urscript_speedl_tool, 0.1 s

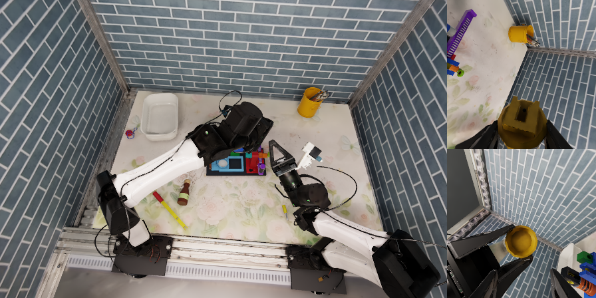R 166 607 373, -44 -34 83, 20 86 46, 54. L 142 577 413, 65 51 57, 37 -86 34, 45. Camera 911, 2 86 51, 100 -2 0

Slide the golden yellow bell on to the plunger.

speedl(in_tool([-0.004, -0.002, 0.000, 0.00, 0.00, 0.00]), a=5) # right
rq_move(102) # right
speedl(in_tool([0.000, 0.004, 0.000, 0.00, 0.00, 0.00]), a=5) # left
rq_move(157) # left
